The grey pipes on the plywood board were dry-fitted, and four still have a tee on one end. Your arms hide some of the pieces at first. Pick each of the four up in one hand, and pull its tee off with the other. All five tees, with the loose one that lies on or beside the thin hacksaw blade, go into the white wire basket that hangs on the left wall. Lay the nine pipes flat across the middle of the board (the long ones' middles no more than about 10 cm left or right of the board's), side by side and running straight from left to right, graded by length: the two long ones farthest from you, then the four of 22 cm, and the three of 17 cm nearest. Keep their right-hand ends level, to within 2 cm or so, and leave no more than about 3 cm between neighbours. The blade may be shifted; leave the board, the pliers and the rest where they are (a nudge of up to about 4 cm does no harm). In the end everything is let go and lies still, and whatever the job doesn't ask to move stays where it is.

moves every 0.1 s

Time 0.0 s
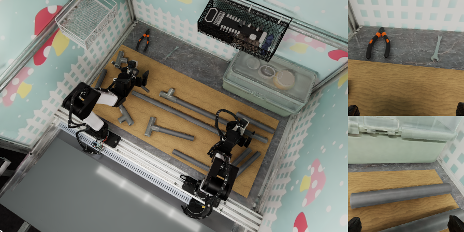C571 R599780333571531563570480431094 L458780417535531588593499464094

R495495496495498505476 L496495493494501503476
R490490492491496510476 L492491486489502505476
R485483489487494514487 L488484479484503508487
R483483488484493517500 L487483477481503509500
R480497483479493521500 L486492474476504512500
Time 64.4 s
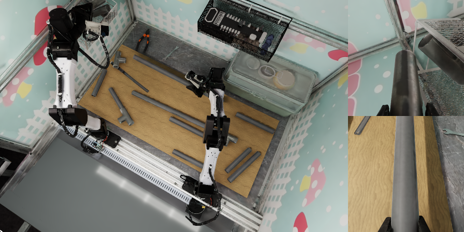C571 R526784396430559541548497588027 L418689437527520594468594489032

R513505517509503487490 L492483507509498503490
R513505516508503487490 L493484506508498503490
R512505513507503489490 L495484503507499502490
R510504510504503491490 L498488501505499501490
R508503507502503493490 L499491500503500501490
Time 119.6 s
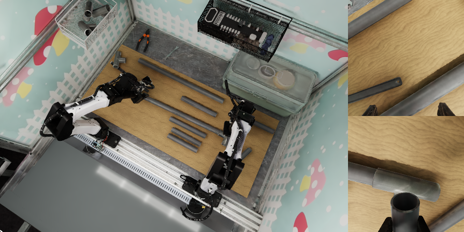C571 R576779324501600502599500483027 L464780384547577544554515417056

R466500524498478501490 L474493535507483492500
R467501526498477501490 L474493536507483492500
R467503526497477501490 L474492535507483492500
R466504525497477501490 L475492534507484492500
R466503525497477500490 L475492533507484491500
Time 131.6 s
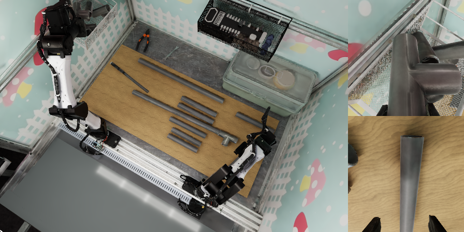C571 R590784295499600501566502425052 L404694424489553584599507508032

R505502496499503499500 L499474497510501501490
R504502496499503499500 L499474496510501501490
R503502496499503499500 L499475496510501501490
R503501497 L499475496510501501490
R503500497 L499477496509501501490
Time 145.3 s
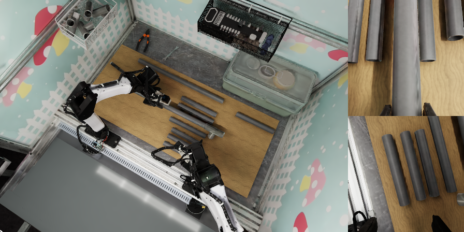C571 R522762295476587544568483571060 L490782364556579477454508412027

R522475501514493514500 L479456511510516466490
R512470505515488517500 L478456510511516466490
R502461508518482520500 L476458508511516466490
R495454514521481522500 L475459505510517467490
R492452516522481522500 L475461503509517468490
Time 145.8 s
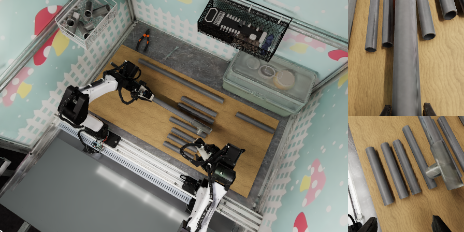C571 R537753300462574556576491564060 L475778373573565479450531419027

R486461510519483516500 L484463496506515473490
R488462509519487514500 L495467489503512479490
R491464508517491514500 L503470485500509484490
R495465508515495514500 L505472485497507486490
R495469507512496512500 L505473486496505487490
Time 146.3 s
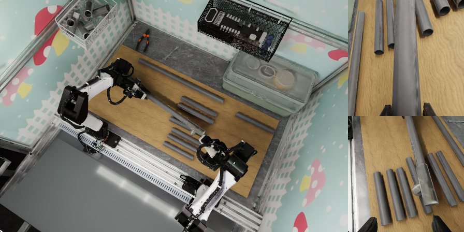C571 R537744304445557561571494570060 L471775375578558478447543427027

R494474507511496510500 L505474487495504488490
R493476506510497509500 L505474488495503488490
R494477506509499508500 L504475489495503489490
R495479507508499508500 L504478491496503490490
R496480507508500507500 L504484493496502492490
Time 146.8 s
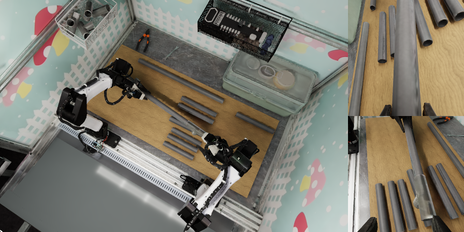C571 R536741307438548562569497572060 L471771372581553474448545427027

R497480508508500507500 L504489496497502494490
R498480508508500507500 L503492499499501496490
R498482506506500505500 L502495501
R498484504505500504500 L501497502
R497486502505500502500 L501498502
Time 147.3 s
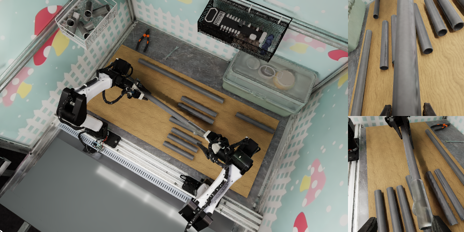C571 R537739309436544563570498572060 L472769371583549472449545427027

R496487501505500502500 L501498503
R497487501505500502500 L501499502
R496487500505499502500 L500499502
R497489500504499501500
R497493499503500501500
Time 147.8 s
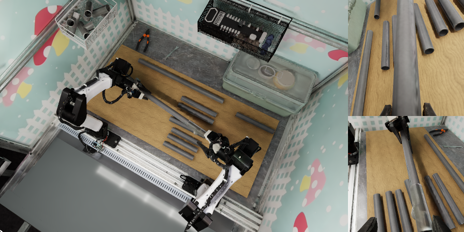C571 R536736310436541565570496571060 L472769371583548472449546427027

R498497499
R498499499
hold
R500502500
R500502500
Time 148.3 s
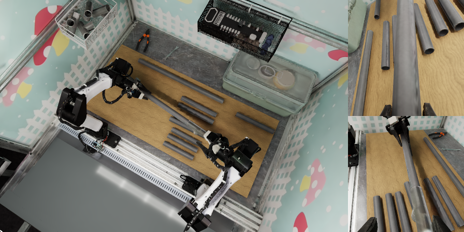C571 R536735309436539566570495571060 L472769371583548472449546427027

R500502500
R500502500
R500502500
R501502500
R501502500
R501502500
R507506506501498498500 L500502502497500498490
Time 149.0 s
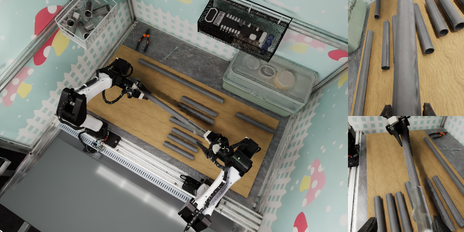C571 R536735309436539566570496571060 L472769372583548472449546427027

R512509511502496497500 L500502503495501496490
R514510513503495496500 L501503503494502494490
R512507511504496496500 L502503501494503494490
R509503510505496495500 L502503498493504494490
R507500508507496494500 L502501498493504493490
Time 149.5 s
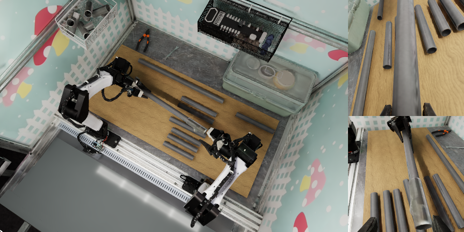C571 R539740313432540562566497575060 L472770374585545471451545425027

R508501509506495496500 L502501498493503493490
R508500510506495496500 L501501497493503493490
R507499509507496497500 L501501496493503494490
R505498507507496497500 L501502496492503494490
R504497507506496498500 L501502496492503494490
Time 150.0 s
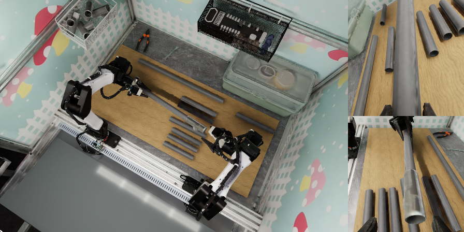C571 R542742316430539560562493578060 L472770375586539468452545425027

R504496506505497498500 L501502495493502495490
R502494504504498498500 L500501495494502496490
R500493502504499498500 L500500494495502497490
R500493501503499499500 L500501494495501498490
R500493501503499499500 L500502494494501498490
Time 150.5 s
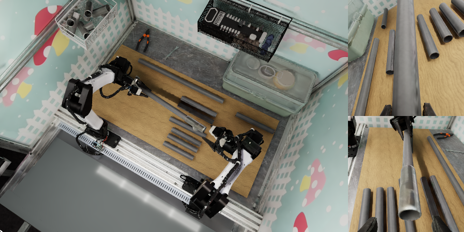C571 R542743317429539559561491579060 L472770375587536466452545425027

R500493501 L500502495495501499490
R500495501 L500503495495501500490
R500497500 L500502496
L500501498
hold
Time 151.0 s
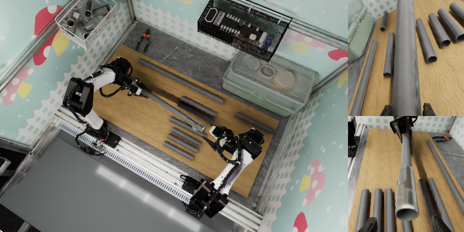C571 R542741317429538560560488579060 L472770374587534464452542423027

hold
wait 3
R500507501500500501500
R499513503501499502500
R499516504502499503500
R499518504502499503500
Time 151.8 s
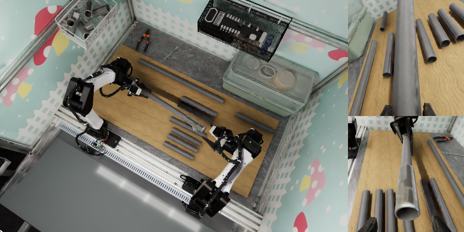C571 R542744318428536559560491579060 L472770374587534464452542423027

R497512505503499501500
R494507505503500499500
R492505506
R492504506
R493505507
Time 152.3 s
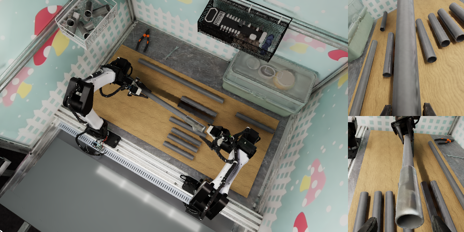C571 R539746319427535559559488580060 L472770374587534464452542423027

R494507508
R494507509
R495507509
R495506509
R496506509
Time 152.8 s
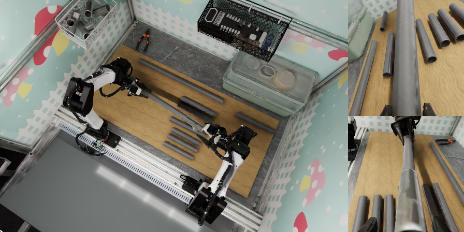C571 R537747322427534559559489580060 L472770374587534464452542423027

R496505509
R497506508501502498500
R499506507501502497500
R500506506501502497500
R501505505500502497460
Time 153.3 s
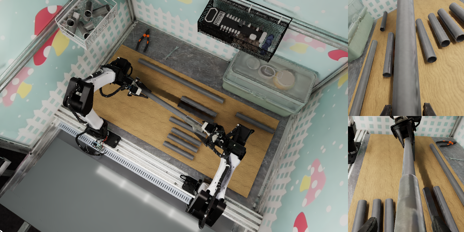C571 R534747324426532559559490580050 L472770374587534464452542423027

R502506503500502496460
R502506502500502496460
R501506501500502497468
R501506501500502497468
R501506501500501497468
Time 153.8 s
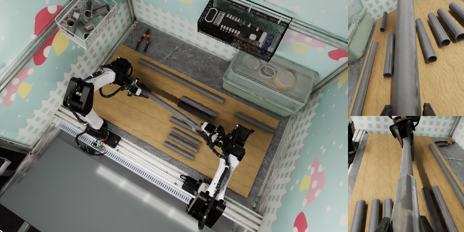C571 R534748324427533560560489579032 L472770374587534464452543424027

R502505502500501497490
R503505502500501497490 L499501500
R504504501500501497490 L498503502500498502490
R505503501501501496490 L498504504501498503490
R508502501503502495490 L496508508503497505490
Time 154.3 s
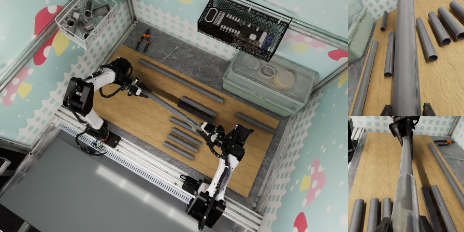C571 R534748324427533560560488579032 L472771374587534464452544424027

R512501501504503494490 L493512513505496507490
R513501501505504493490 L490517518506494510490
R515500501506504492490 L486522523508492512490
R517499501507505491490 L483526528510491515490
R519497501507506490490 L479531532511489517490
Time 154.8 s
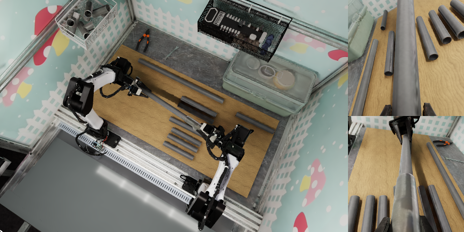C571 R535749325429535561559482579032 L472771375587535465452544424027

R520496500508506490490 L475535537513488520490
R520494500509507490490 L471539541514486522490
R510490498507502495490 L491533533511491520490
R504488497506499499490 L514524522506497516490
R504487498505498501490 L531517518503500514490
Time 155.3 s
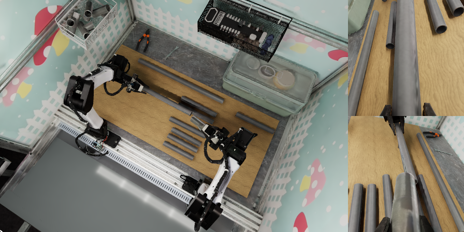C571 R541751324437540567562474574033 L470778384584548475454538420027

R504486498505498502490 L538512520502499512490
R503484498505497503490 L539510522502497511490
R503482498506497503490 L538509523501495511490
R500481499506496503490 L538509524501495511490
R496481501507496504490 L539508525501495510490
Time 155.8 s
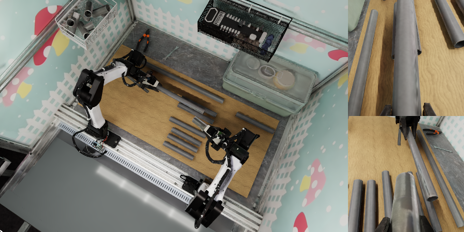C571 R543751324438541567562474574033 L485778387579552469450526417027

R493481503507496505490 L540508525502495510490
R492481504507496505490 L539509524502495510490
R493481503507496505490 L526509520504495508490
R492482503507496505490 L522510518504496508490
R493482503507496505490 L520511518504496508490
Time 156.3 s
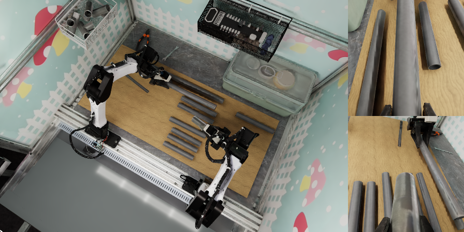C571 R542751325437541566561473574033 L500777391577554465451515414027

R492482503507496506490 L523512519505497507490
R493483502507496506490 L517512515507497506490
R493484501507496506490 L509516512508497506490
R492484501506496506490 L505519513509497505490
R491484500506496506490 L505521515510498504490
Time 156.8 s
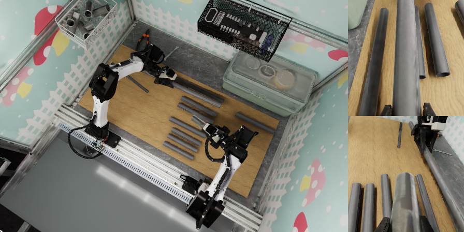C571 R542750326437540567561473574033 L505778392575555464452509413027

R492484500506496506490 L506521515510499504490
R493485500507496505490 L506520515511499503490
R493485500507496505490 L507517515512499503490
R492485499507496505490 L507516515513499502490
R492484499506496505490 L507515515513499502490
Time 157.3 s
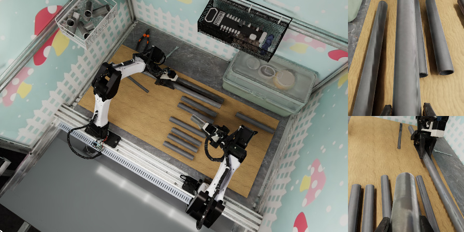C571 R541750326437539567561473574033 L506783393574555463452506413027

R493483499506496505490 L506513515513499502490
R493484499506496505490 L504512514513499502490
R494484499506496505490 L504510514513499502490
R494484499506496505490 L504510514512499502490
R494485499506496504490 L503510513512499502490
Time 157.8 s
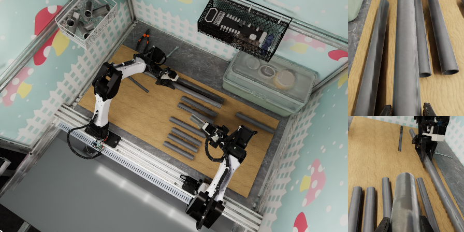C571 R540749326435537566561474575033 L507784394575556464452508412027

R496487499505497503490 L502509512511499502490
R497489499505497502490 L501507510509499502490
R499492500504498501490 L500506507507500502490
R500494501 L499505504504500501490
R501497501 L499503501
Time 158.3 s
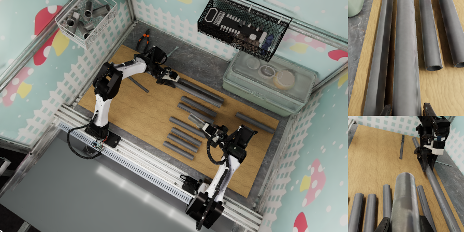C571 R538746326432532566560472575033 L508786396574560470453514413027

hold
R501502500
R501503500 L499501498
R501503500 L499501498
R501503500 L499501498
R501503500 L499501498
R501503500 L499501498
R501503500
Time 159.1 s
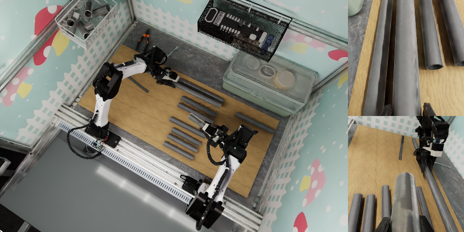C571 R539746326432532566559471575033 L508787396574561470453515413027

R501502500
R501502500
R500502500
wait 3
L502510500499500501490
L505521501
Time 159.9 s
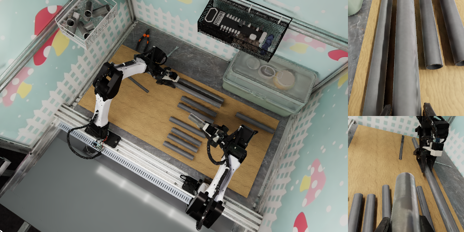C571 R539746326432532566559472575033 L508788396574561470453515413027

L504529502499500502490
L503532502
L502525503
L503517505
L503509505502500499514
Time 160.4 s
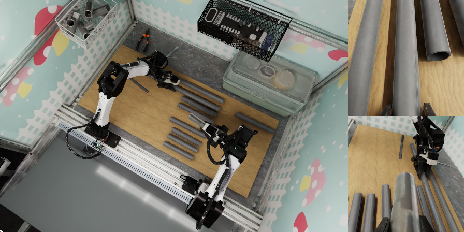C571 R539746326432532566559472575033 L508798396572562468452512413027

L502504504502500500510
L501502503502499500508
L500503502
L499503502
L498504500
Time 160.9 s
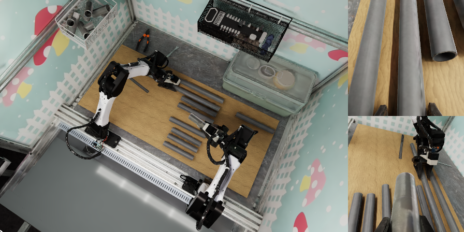C571 R539746326432532566559471575033 L509798397574561470452515414036

L497489499
L497474497500499501500
L497471497
L498458496
L499450494501500498500
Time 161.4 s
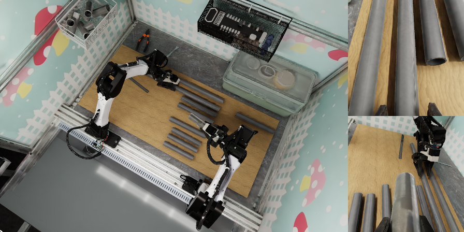C571 R539746326432532566559472575033 L508792396573561469452513413036

L500457495
L500456491500501497525
L500456485498502496525
L501455475496503494514
L503455468494505491500
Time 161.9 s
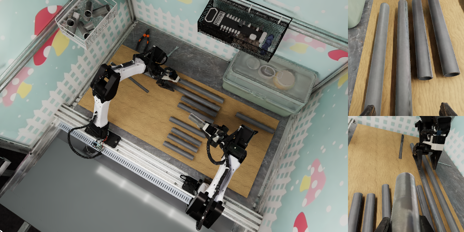C571 R539746326432532566559471575033 L508779391575557467450515414060

L503460461492506489500
L504467458490507488500
L505470459490507487500
L507467461491507485500
L508464462492507484500
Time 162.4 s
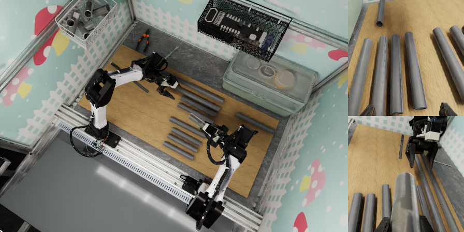C571 R539746326432532566559471575033 L510771375577543454445510417060

L508461462493507483500
L509461463493507483500
L508461463493506483500
L509461464493506483500
L509460465493506482500
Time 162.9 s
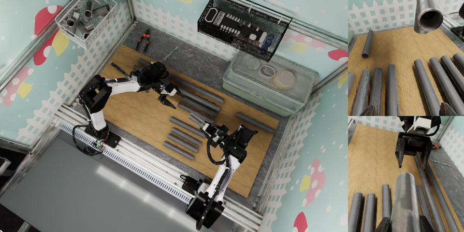C571 R539746326432532566559471575033 L512764358578524443439510421060

L508465479496504485500
L507466482497503486500
L507467483498502487500
L506469480498503488500
L505472485499502490500
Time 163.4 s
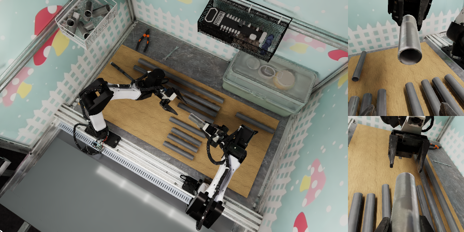C571 R539746326432532566559471575033 L514758349576511436435511424060

L506475490500500491500
L507480493500499492500
L508484492500499494500
L508487494500498495500
L509491496500497496500
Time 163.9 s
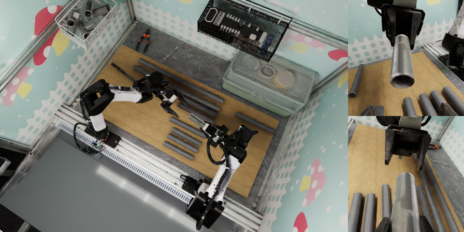C571 R539746326432532566559471575033 L516752344574505433433514427060

L509494498500496497500
L510496498500496497500
R500499500 L510498499499496498500
L508499502499496499500
L507499504499495499500
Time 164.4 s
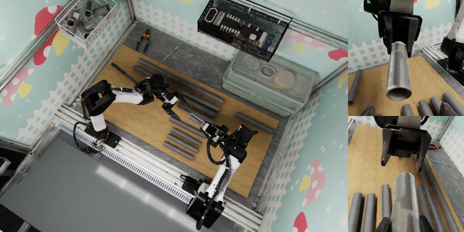C571 R539746326432532566559471575033 L517751341573503432433515428060

L506499506500495499500
L506500506500495499500
L505500506500495500500
L505501506500495500500
L505501505500496500500
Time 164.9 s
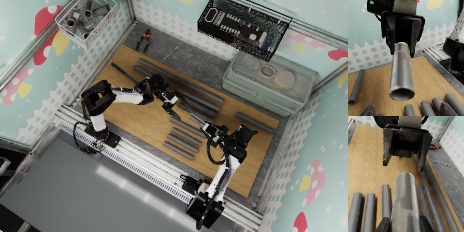C571 R539746326432532566559471575033 L518751342575502434434516426060

L503501503
L502500502
hold
hold
hold
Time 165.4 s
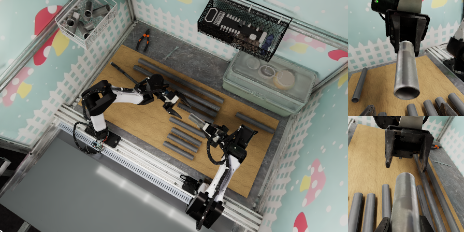C571 R539746326432532566559472575033 L519751342577502436436515425060

hold
L507497495501501499500
L514494491501501498500
L519494487
L522492486
L521492489501499497500
L519493491501498497500
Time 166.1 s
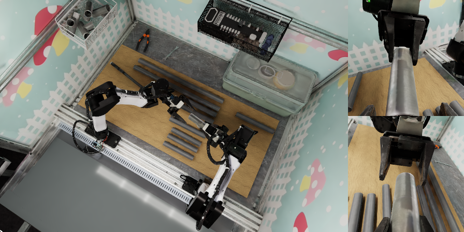C571 R539746326432533566559472575033 L525752336575503434434516426060

L516494495
L514493497
L510491500501499498460
L507491501501499498460
L504492502500499498460
